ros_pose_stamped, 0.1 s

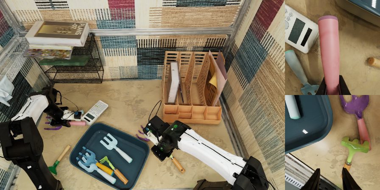R 179 -138 124, 11 12 -99, 67 -74 -1, 39. L 364 338 82, 3 -20 -98, -100 6 -5, 18. Camera -115 -55 899, 63 -1 -78, -3 -100 -1
right_pose: {position: {x: 0.1788, y: -0.1382, z: 0.1239}, orientation: {x: -0.929, y: -0.360, z: -0.071, w: 0.034}}
right_gripper: {position: 0.0390}
left_pose: {position: {x: 0.3643, y: 0.3380, z: 0.0818}, orientation: {x: 0.679, y: -0.727, z: 0.087, w: 0.057}}
left_gripper: {position: 0.0178}

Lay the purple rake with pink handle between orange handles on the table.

right_pose: {position: {x: 0.1501, y: -0.0789, z: 0.1254}, orientation: {x: -0.932, y: -0.356, z: -0.058, w: 0.036}}
right_gripper: {position: 0.0400}
left_pose: {position: {x: 0.3728, y: 0.3439, z: 0.0286}, orientation: {x: 0.673, y: -0.732, z: 0.088, w: 0.057}}
left_gripper: {position: 0.0000}
